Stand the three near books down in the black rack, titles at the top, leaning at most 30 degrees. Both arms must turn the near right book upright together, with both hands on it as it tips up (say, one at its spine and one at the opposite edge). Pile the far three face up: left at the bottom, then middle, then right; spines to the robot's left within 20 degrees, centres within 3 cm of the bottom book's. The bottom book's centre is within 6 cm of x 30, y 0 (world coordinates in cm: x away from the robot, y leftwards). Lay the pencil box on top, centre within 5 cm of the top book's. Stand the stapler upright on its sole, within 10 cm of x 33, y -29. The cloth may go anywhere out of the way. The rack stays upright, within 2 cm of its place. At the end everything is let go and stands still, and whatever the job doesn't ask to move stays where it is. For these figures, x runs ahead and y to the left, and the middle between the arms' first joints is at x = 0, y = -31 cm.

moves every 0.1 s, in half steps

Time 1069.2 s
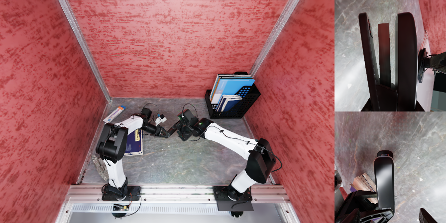C551 R516685357460583539559556441060 L505696353585550484541417461036

R474558527
R469566532
R473552529
R474534527
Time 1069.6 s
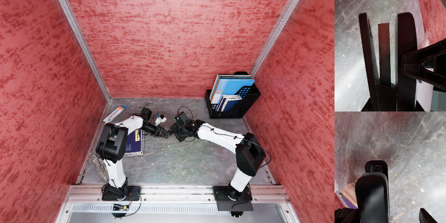C551 R513695360462585537560553440060 L504696353585550484541417461036

R482514518
R490504513
R494498508504500502460
R497500505502500501460
